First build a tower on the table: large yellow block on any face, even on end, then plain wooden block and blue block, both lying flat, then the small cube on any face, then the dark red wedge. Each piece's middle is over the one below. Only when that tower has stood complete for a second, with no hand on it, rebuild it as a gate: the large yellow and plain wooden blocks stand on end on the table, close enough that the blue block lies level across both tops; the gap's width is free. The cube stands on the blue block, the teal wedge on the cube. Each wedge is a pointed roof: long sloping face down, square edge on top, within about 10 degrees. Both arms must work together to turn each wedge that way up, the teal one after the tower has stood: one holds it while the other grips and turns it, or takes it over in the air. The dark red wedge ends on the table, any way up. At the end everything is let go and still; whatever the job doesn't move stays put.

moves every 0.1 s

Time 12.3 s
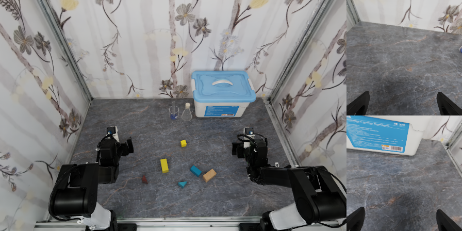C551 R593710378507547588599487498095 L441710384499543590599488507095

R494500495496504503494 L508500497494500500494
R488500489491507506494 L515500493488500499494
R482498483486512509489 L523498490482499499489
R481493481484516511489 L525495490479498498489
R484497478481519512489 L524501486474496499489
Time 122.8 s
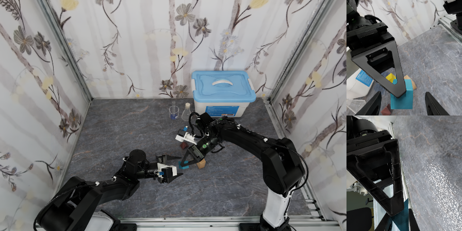C551 R512691336426551456522580555020 L515691338596516522510553416060

L501499503500499499489
L500500501500499500489
L500499501500500500489
L500499500500500500489
L500499500500500500489
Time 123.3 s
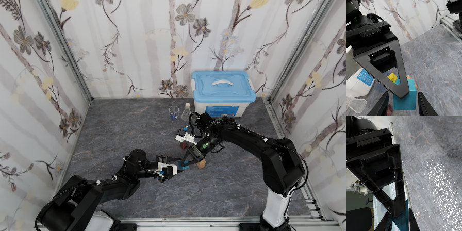C551 R512691336426551456522580555020 L515691338596516523511553416040

L500500499500500500489
L500500499500500500489
L500500499500500500489
L500499500500500500489
L499499500500500500489
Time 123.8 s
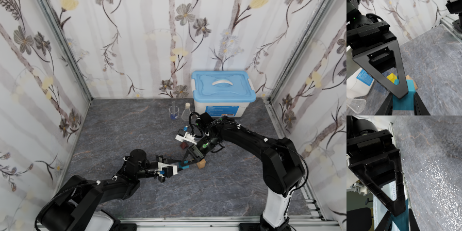C551 R512691336426551457522580555020 L515691338596516522511553416029

L499499500500500500494
L500499500500500500494
R501501500500500500539 L500500499500500500494
R501501500500500500539 L500499499500500500504
R500501499500500500525
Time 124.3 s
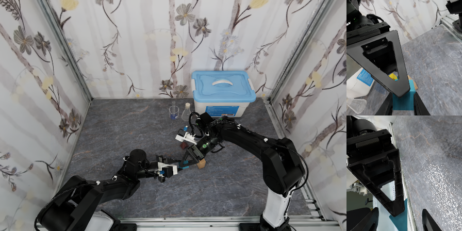C551 R512691336426551457523580555057 L515691338596516523511553416029

R500500499
hold
hold
R512493505
R523485512
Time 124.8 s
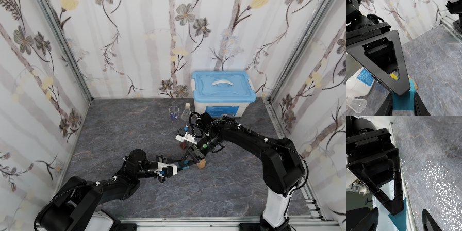C551 R513691337426551457522580556058 L515691338596516523511553416029

R523484512
R529486512499503500500 L497500501498500500500
R534494506496505498500 L494499502497499500500
R537496505496506498500 L492498502496498501500
R542497505497509499500 L496496506493496501500
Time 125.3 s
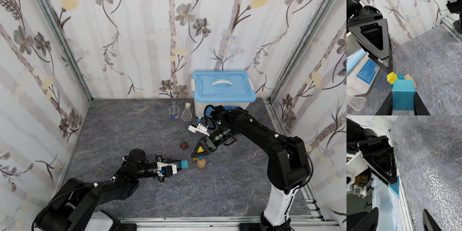C551 R525686345422551464526579555058 L514690338596517523512551415029

R544500502497510499500 L501497510490495502500
R545502501497510499500 L506498515488493502500
R533502500498507500500 L505500513489494502500
R533504500498507500500 L506503513488493502500
R535505499498508500500 L506506515486492503500
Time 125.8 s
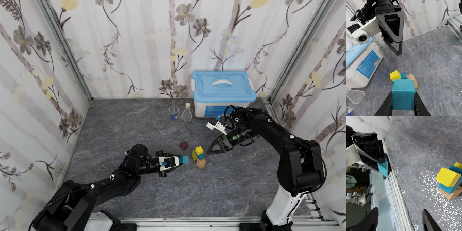C551 R541687348418551475534579551058 L516688343594522528517541410029

R541505500497510500500 L508505518485492503500
R532503500498507500500 L506506515488493503500
R525504498498506500500 L507507517485491504500
R520506496497505500500 L509509519482490505500
R514505494497504500500 L512508525479488505500
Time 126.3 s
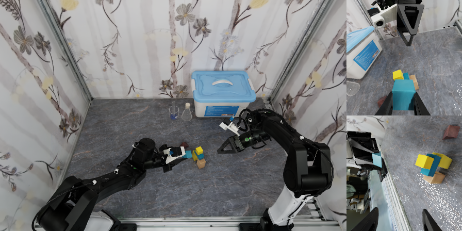C551 R552689350415551484539579547058 L520688349590530533525527407029

R509502495497502500500 L511508525479487505500
R503499494 L507511519482489504500
R501499494 L505515514483490504500
R500499494 L504517512484491504500
R500499494497500500500 L505515511486493504500
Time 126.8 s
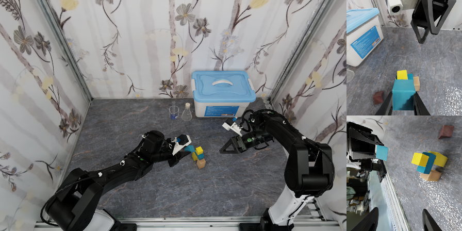C551 R554689350415551486540579546058 L523689354585539536535511407029

R500499494 L505512510489494503500
R500499496 L504511508490494502500
R500500497 L504513505491495502500
L504514504491495502500
L503511505493496502500
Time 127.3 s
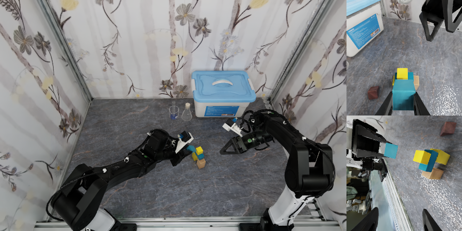C551 R554689349415551485540580545058 L524693356581547536541500409029

L502508505496497501500
L502504504
L502503503
L502503503
L502503503
